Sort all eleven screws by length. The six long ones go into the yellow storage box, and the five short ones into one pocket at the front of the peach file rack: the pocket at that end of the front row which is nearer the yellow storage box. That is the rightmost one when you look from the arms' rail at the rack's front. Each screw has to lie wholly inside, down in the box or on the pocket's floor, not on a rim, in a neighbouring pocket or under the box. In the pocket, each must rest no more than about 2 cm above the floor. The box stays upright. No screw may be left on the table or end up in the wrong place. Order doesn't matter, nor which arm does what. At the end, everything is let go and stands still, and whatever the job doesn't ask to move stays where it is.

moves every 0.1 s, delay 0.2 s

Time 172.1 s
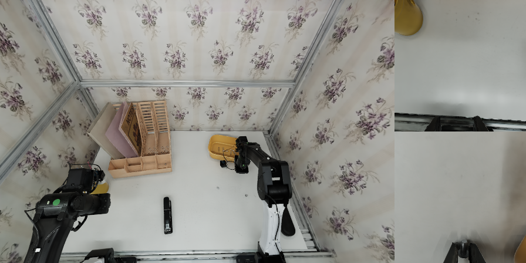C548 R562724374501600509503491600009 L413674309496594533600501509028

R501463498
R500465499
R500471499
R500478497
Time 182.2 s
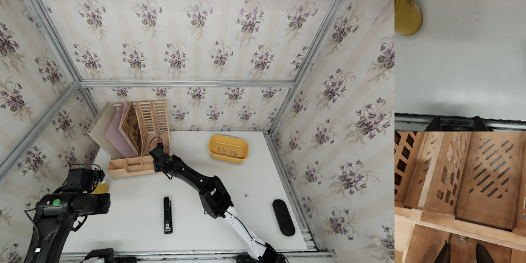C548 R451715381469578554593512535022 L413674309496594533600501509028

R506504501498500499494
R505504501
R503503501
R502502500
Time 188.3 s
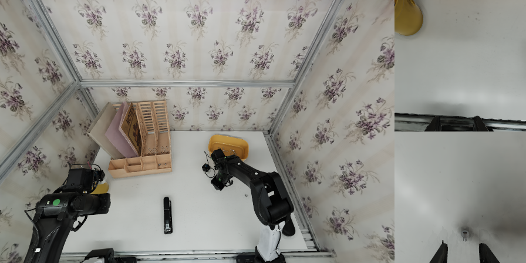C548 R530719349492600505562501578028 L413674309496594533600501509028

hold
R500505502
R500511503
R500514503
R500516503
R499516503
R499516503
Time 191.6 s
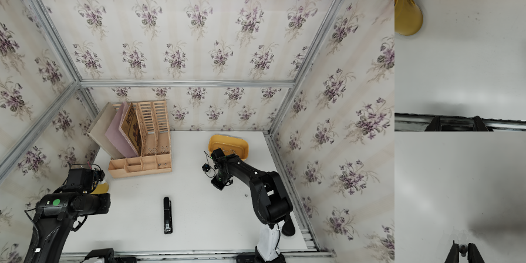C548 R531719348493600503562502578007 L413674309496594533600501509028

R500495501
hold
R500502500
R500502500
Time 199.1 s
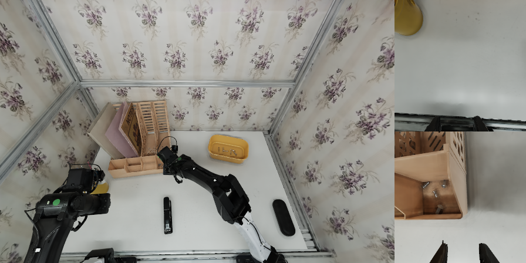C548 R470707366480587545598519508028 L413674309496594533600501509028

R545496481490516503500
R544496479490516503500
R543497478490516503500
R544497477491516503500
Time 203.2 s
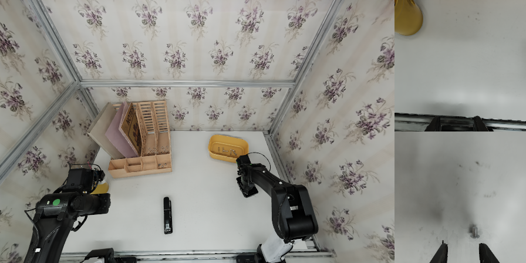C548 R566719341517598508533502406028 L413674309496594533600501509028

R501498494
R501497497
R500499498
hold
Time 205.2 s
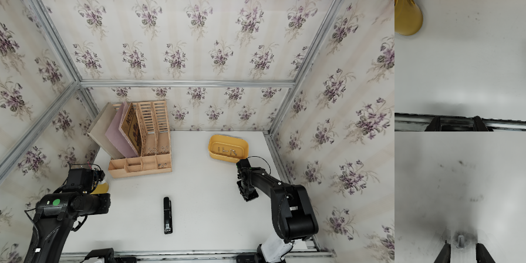C548 R567723338519598506532499405021 L413674309496594533600501509028

R500504503500499500494
R500502503500499500494
R500501502500499500495
R501501501500500500495
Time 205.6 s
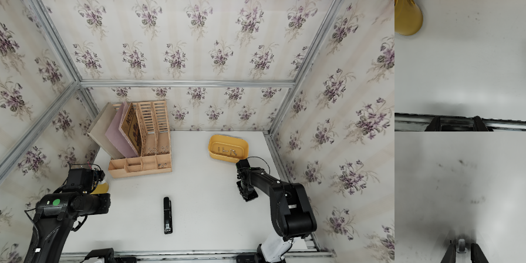C548 R567724338519598505533499405012 L413674309496594533600501509028

R501501500500500500495
R501501500500500500495
R500501500500500500495
R500495500500500500507
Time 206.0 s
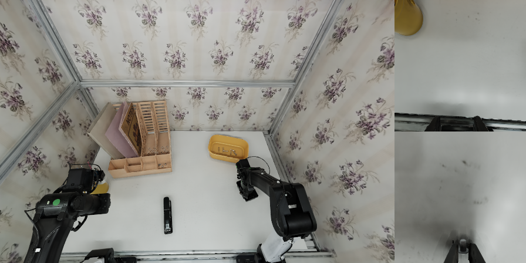C548 R567724338519598506533499406009 L413674309496594533600501509028

R500490500
R498477500
R497464499
R496468499
R498475497
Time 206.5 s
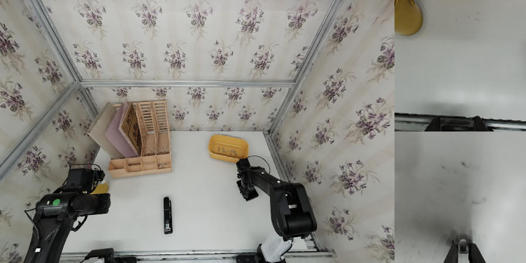C548 R567722339519598505533498406009 L413674309496594533600501509028

R498485494
R498489495
R498489498
R497489499
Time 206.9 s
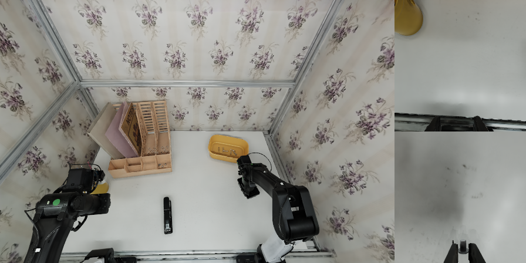C548 R567718339519598504533498406009 L413674309496594533600501509028

R497490500
R497493501
R498497501
hold
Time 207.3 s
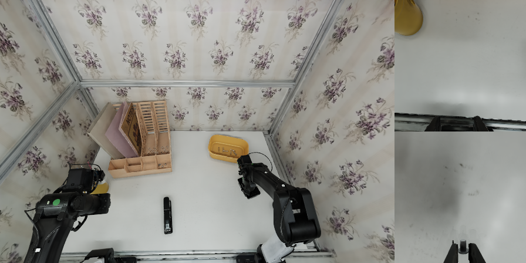C548 R567716338519598505533498406009 L413674309496594533600501509028

hold
hold
R493495503500498501500
R487491504501495502500
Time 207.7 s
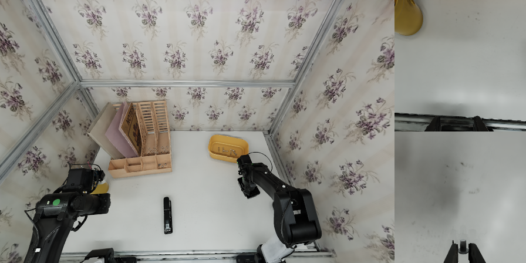C548 R566715338519598505533499406009 L413674309496594533600501509028

R474489507501491503500
R466491507501487504500
R459493509501484505500
R457497509501483505500
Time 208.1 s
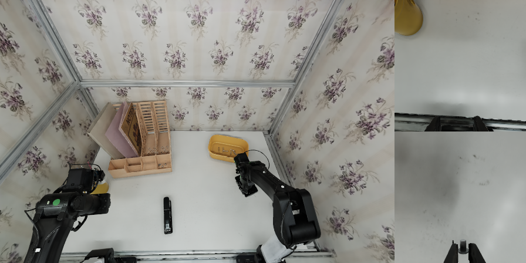C548 R562712340518598509538501408009 L413674309496594533600501509028

R457499509501483505500
R457502509500482505500
R457503511501482504500
R456503513502482504500
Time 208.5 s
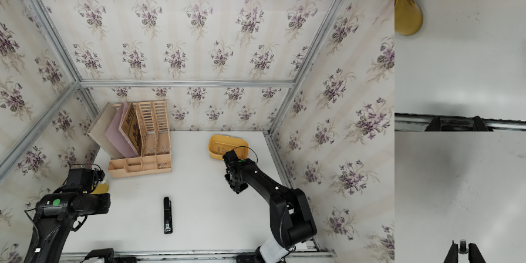C548 R548708344513598515553506415009 L413674309496594533600501509028

R455503514503481504500
R454503514503481504500
R454503515503481504500
R454502515504481504500
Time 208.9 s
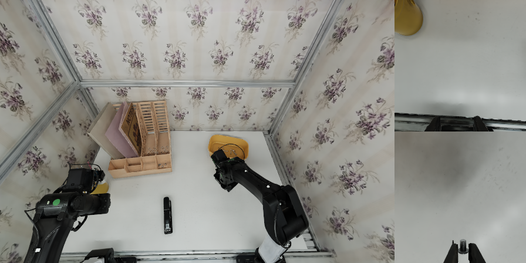C548 R535707346508598520567510426009 L413674309496594533600501509028

R454502515504481503500
R454502515505481503500
R454503516505481502500
R454504516505481502500
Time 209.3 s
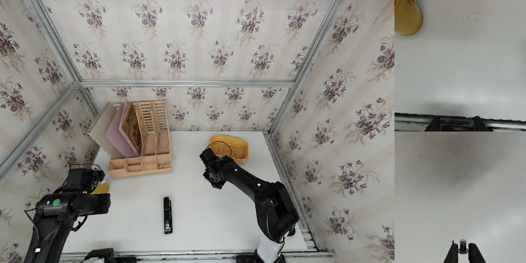C548 R522706350502597525579514440009 L413674309496594533600501509028

R454504517506481502500
R454504517507480501500
R454503517507480501500
R453503518508480500500
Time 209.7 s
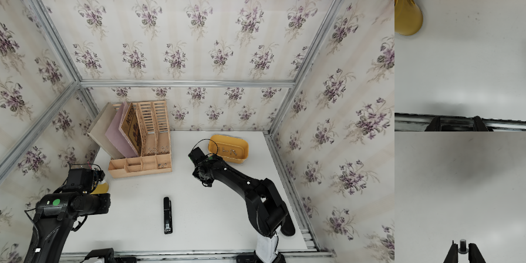C548 R508705353496595530588518455009 L413674309496594533600501509028

R454503519508481500500
R454503519509481499500
R455503519509482499500
R455503519510482499500
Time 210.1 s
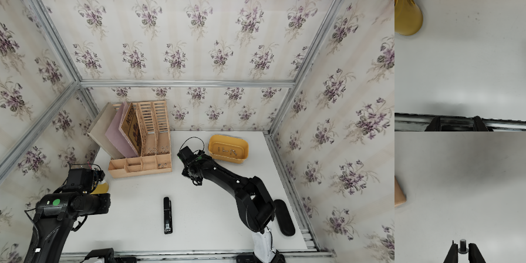C548 R494704357489593535594521473009 L413674309496594533600501509028

R455503519510482498500
R455504519510482498500
R455505521511482497500
R456507521511482497500
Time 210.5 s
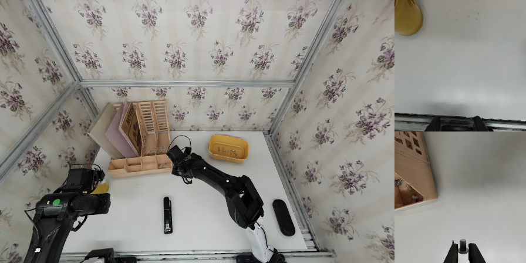C548 R480702361483590541597522491009 L413674309496594533600501509028

R457511524512482496500
R458513526512481496500
R462519529512481496500
R468523530512482497500
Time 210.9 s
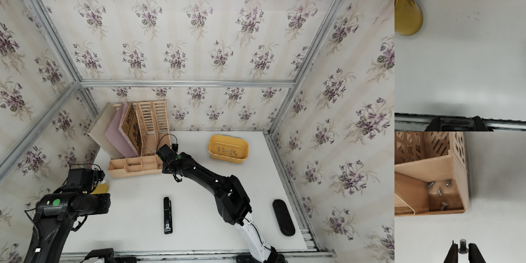C548 R467702366478586546598520509009 L413674309496594533600501509028

R478521524510486497500
R482520522508489498500
R484517522507492500500
R485515523507493501500
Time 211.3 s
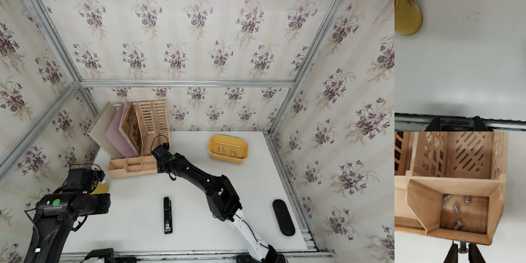C548 R459707372474583549596514525009 L413674309496594533600501509028

R488517520506494501500
R490515515504495500500
R492514515504496501500
R493513515503497501500
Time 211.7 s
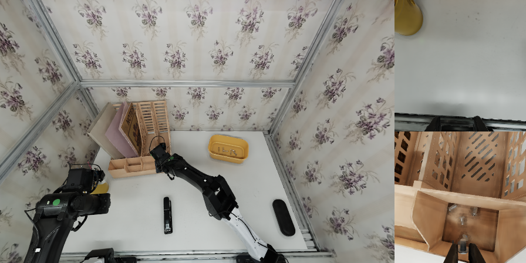C548 R455710375472581551594512531009 L413674309496594533600501509028

R494516514502498501500
R494517515502498501500
R496520514
R497518513
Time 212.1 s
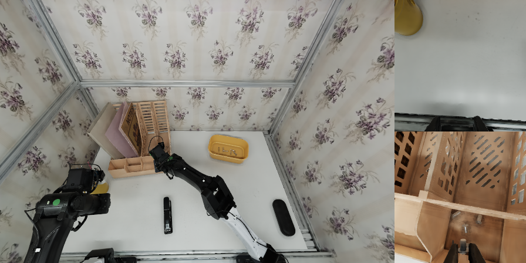C548 R453711377471580552594512533009 L413674309496594533600501509028

R498516512501498501514
R499513510
R500512508
R499512508501498501494
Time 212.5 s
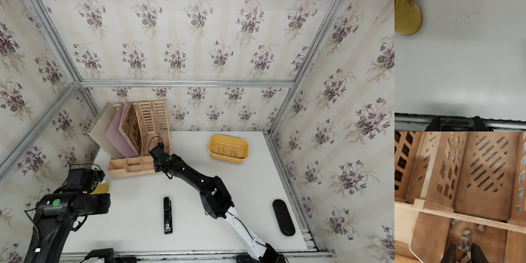C548 R452713379471580553593512533017 L413674309496594533600501509028

R499512507501498501495
R499512508501498501494
R499513506
R500514503
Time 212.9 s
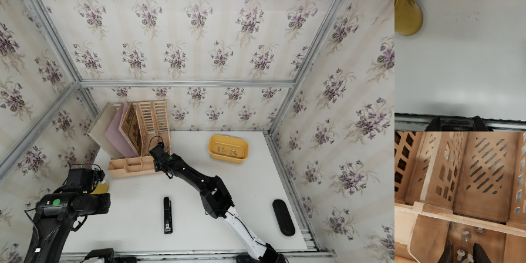C548 R452712380470579553593512534016 L413674309496594533600501509028

R500511500
R499505498
R498500499
R498498499
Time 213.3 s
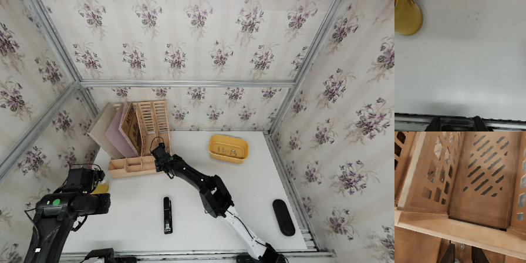C548 R453716381470579553593512535014 L413674309496594533600501509028

R499498499
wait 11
R503492496
R506485492
R507473487
R508458484502501501500
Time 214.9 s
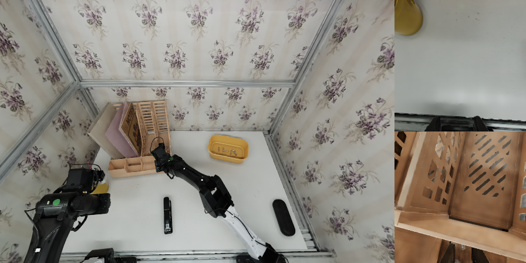C548 R453717381470579553593512535014 L413674309496594533600501509028

R504446485505501503500
R499437487508501504500
R495433491510501506526
R495436493511501505526
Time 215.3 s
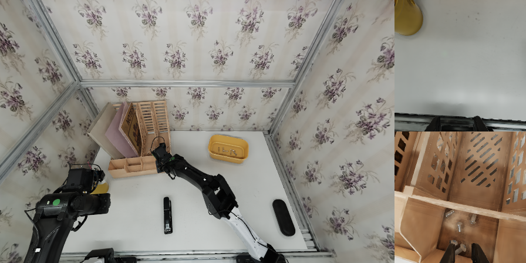C548 R455710377470580553593511535014 L413674309496594533600501509028

R497443494509502504514
R498448495509502504500
R499459497507502503500
R500465499506502503500
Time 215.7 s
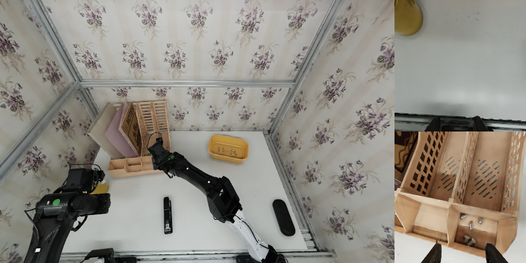C548 R453696375467574559592512537039 L413674309496594533600501509028

R501470500505502503500
R501472500504501503500
R500473500504501504500
R500472500504501504500
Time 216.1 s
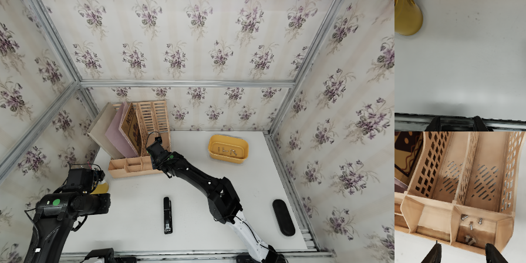C548 R453693375468573560593511536039 L413674309496594533600501509028

R499474500504501504500
R499481500503501503500
R499491500
hold
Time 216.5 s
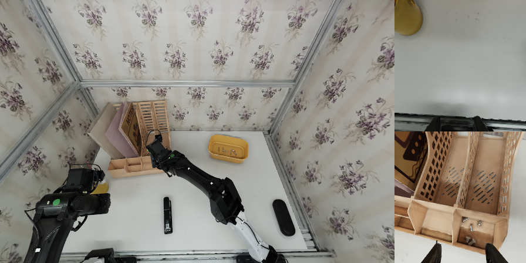C548 R453687375466570563592512536039 L413674309496594533600501509028

R499506500
R499506500
R499505500
R499505500
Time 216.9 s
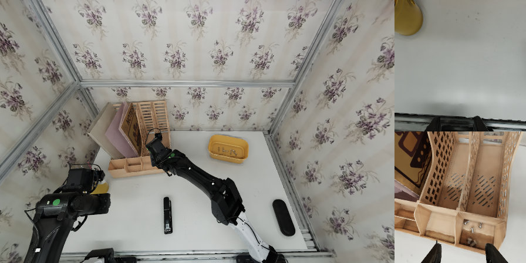C548 R453685375466569564592513536039 L413674309496594533600501509028

R500505500
R500505501
R500505500
R500505500
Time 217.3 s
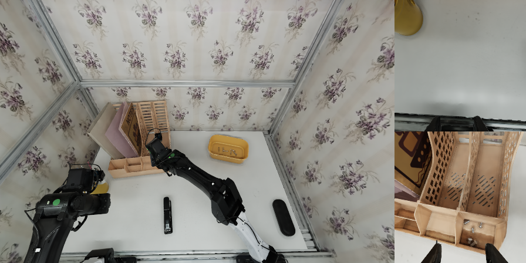C548 R453685375466569564592513536039 L413674309496594533600501509028

R500505500
R500505500
R500504500
R500505500
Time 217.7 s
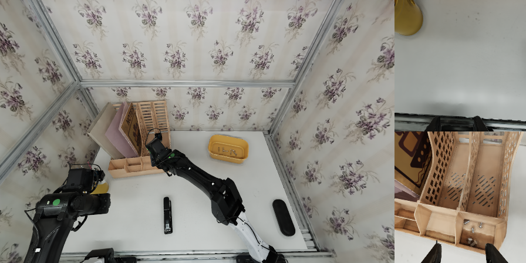C548 R453685375466569564592513536039 L413674309496594533600501509028

R500504500
R500504500
R500504500
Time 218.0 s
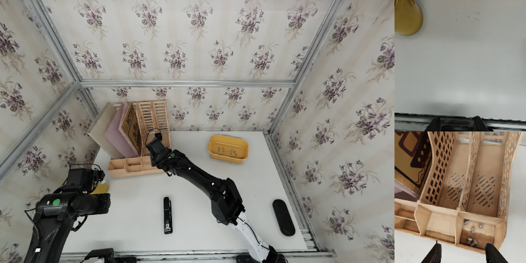C548 R453685375466569564592513536039 L413674309496594533600501509028

R500504500
R500504500
R500504500
R500504500
done
